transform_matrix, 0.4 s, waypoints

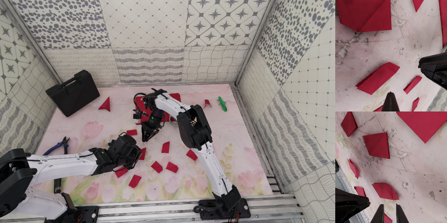R 310 21 48, -48 45 -75, 55 -51 -66, 16. L 239 46 46, 49 -40 -78, 62 -46 63, 0. Camera -106 -68 794, 62 -3 -79, -5 -100 0
right matrix: 0.682 0.553 -0.478 0.310 0.731 -0.511 0.453 0.021 0.006 -0.659 -0.752 0.048; gripper: 0.016
left matrix: 0.610 0.621 0.492 0.239 0.792 -0.465 -0.395 0.046 -0.017 0.631 -0.776 0.046; gripper: 0.000

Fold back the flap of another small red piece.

right matrix: 0.666 0.543 -0.512 0.300 0.746 -0.492 0.448 0.016 -0.009 -0.681 -0.732 0.030
left matrix: 0.592 0.631 0.502 0.241 0.806 -0.459 -0.374 0.046 -0.005 0.626 -0.780 0.036
